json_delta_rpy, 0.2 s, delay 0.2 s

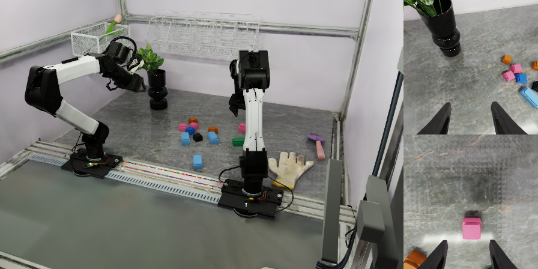R 423 -167 70, 28 -2 -96, -4 -100 1, 53. L 267 248 202, 73 -16 -67, -21 -98 0, 53. Camera -901 -447 735, 82 29 -49, 33 -94 0

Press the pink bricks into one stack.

{"right": {"position": {"x": -0.1, "y": 0.0, "z": 0.3}, "rotation": {"roll": -0.1, "pitch": 0.2, "yaw": 0.0}}, "left": {"grip": 0.56}}
